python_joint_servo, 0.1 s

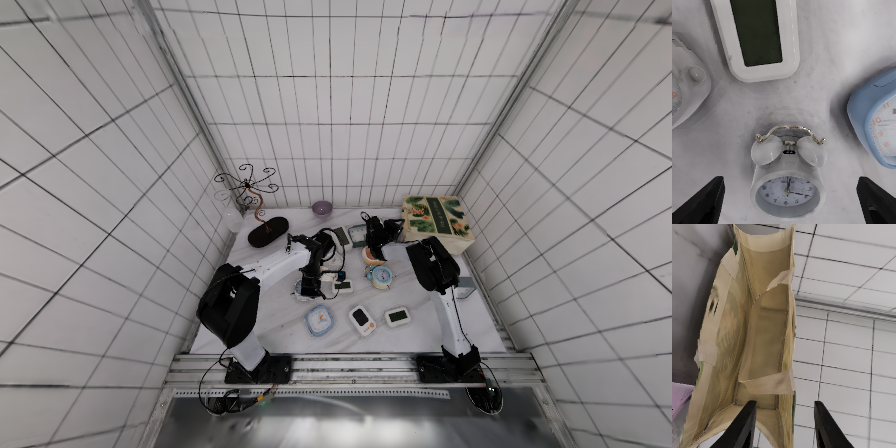R joints 25 136 82 34 80 -79, 523 -239 119, 57 -82 -4, 14 4 99, 41. L joints -33 100 71 -62 0 59, 257 141 82, -2 0 -100, -100 4 2, 91. Camera -54 60 800, 65 0 -76, 0 -100 0
right.servo_j([0.436, 2.375, 1.435, 0.599, 1.399, -1.370])
right.gripper.move(0.041)
left.servo_j([-0.570, 1.746, 1.237, -1.085, 0.002, 1.033])
left.gripper.move(0.091)

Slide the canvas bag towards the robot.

right.servo_j([0.436, 2.375, 1.435, 0.595, 1.399, -1.370])
left.servo_j([-0.547, 1.715, 1.242, -1.111, -0.011, 1.072])
left.gripper.move(0.092)
